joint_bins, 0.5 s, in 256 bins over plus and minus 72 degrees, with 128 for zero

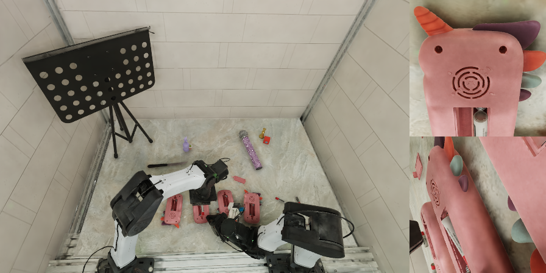R joints 70 99 17 47 21 104, 171 0 32, 59 61 -53, -37 -38 -85, 0. L joints -50 112 79 -57 -1 -57, 227 29 58, -1 0 -100, 10 -100 0, 0. Camera -106 53 902, 63 -4 -78, -3 -100 3

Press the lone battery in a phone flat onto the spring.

128 128 128 128 128 128 0 128 128 127 130 128 128 0
